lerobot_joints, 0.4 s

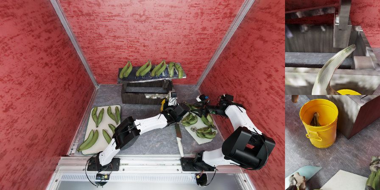R joints -28 88 68 -56 -53 -72, 330 -325 189, 50 63 -59, 79 -62 0, 66. L joints -63 128 105 -5 -63 -25, 384 -135 221, 98 3 -22, 3 -100 -2, 24. Camera -51 59 797, 63 -1 -77, 0 -100 1
{"right_j1.pos": -27.7, "right_j2.pos": 87.8, "right_j3.pos": 67.5, "right_j4.pos": -55.5, "right_j5.pos": -53.5, "right_j6.pos": -72.2, "right_grip.pos": 73, "left_j1.pos": -63.4, "left_j2.pos": 127.7, "left_j3.pos": 105.2, "left_j4.pos": -5.0, "left_j5.pos": -62.9, "left_j6.pos": -24.5, "left_grip.pos": 27}

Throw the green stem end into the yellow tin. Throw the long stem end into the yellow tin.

{"right_j1.pos": -27.7, "right_j2.pos": 87.8, "right_j3.pos": 67.5, "right_j4.pos": -55.5, "right_j5.pos": -53.5, "right_j6.pos": -72.2, "right_grip.pos": 73, "left_j1.pos": -62.8, "left_j2.pos": 138.1, "left_j3.pos": 107.7, "left_j4.pos": 16.3, "left_j5.pos": -65.4, "left_j6.pos": -9.6, "left_grip.pos": 15}
